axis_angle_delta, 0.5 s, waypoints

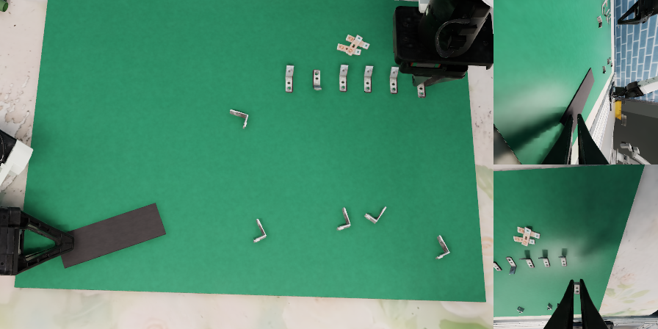R 381 -280 54, -6 -3 -100, -7 -100 3, 7. L 197 133 19, 8 -85 -52, -18 -53 83, 6. Camera 1 -3 854, 32 -8 -94, -4 -100 7

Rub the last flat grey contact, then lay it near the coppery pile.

right position: 1.8 -0.9 -2.0; rotation: 0.52 -0.75 0.40 3.8; gripper: 0.0
left position: -0.5 0.1 -0.4; rotation: 0.48 0.88 -0.01 1.6; gripper: 0.7
